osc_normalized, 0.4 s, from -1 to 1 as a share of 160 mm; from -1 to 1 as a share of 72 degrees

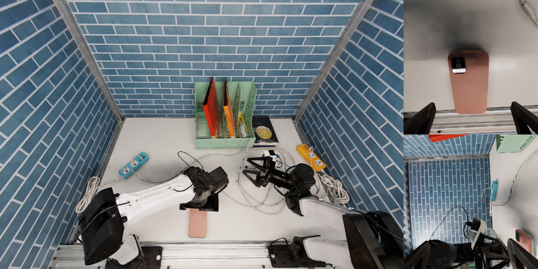R 279 -135 198, 42 91 0, -2 0 -100, 90. L 161 61 101, 6 -1 -100, -6 -100 1, 89. Camera -56 60 801, 64 -1 -77, -1 -100 1

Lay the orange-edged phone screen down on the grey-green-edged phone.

[0.000, 0.000, 0.000, 0.000, 0.000, 0.000, -0.99, 0.004, -0.004, 0.000, 0.002, 0.001, -0.001, -1.00]
